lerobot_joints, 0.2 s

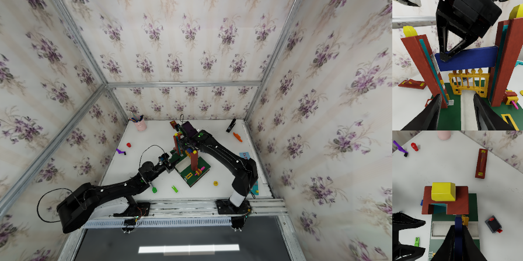R joints 43 98 94 -50 2 2, 323 2 232, 46 40 -79, 66 -75 1, 9. L joints -45 68 16 47 2 8, 253 49 186, 69 -72 -9, -72 -67 -15, 49. Camera -128 -71 883, 65 -1 -76, -2 -100 0
{"right_j1.pos": 43.4, "right_j2.pos": 98.0, "right_j3.pos": 93.9, "right_j4.pos": -49.5, "right_j5.pos": 2.0, "right_j6.pos": 2.1, "right_grip.pos": 11, "left_j1.pos": -44.5, "left_j2.pos": 67.6, "left_j3.pos": 15.8, "left_j4.pos": 47.3, "left_j5.pos": 2.0, "left_j6.pos": 8.2, "left_grip.pos": 59}

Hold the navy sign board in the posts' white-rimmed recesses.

{"right_j1.pos": 43.3, "right_j2.pos": 98.0, "right_j3.pos": 93.6, "right_j4.pos": -49.8, "right_j5.pos": 1.7, "right_j6.pos": 1.8, "right_grip.pos": 0, "left_j1.pos": -44.5, "left_j2.pos": 67.6, "left_j3.pos": 15.8, "left_j4.pos": 47.3, "left_j5.pos": 2.0, "left_j6.pos": 8.2, "left_grip.pos": 60}
